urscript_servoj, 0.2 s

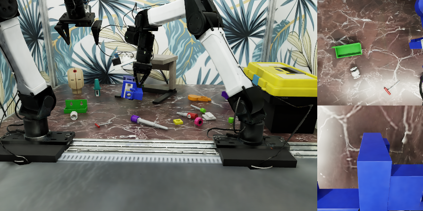R joints 46 127 116 -72 -7 -54, 306 42 111, -3 18 -98, 98 17 0, 18. L joints -26 72 88 -85 -9 -24, 234 225 280, 37 0 -93, -1 -100 0, 95. Camera -658 -73 354, 95 4 -32, 4 -100 0
servoj([0.7980, 2.2250, 2.0332, -1.2627, -0.1225, -0.9433]) # right
rq_move(207) # right
servoj([-0.4451, 1.2614, 1.5314, -1.4795, -0.1608, -0.4214]) # left
rq_move(0) # left

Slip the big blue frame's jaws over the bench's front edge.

servoj([0.7660, 2.1140, 1.9765, -1.2852, -0.2144, -0.7241]) # right
rq_move(255) # right
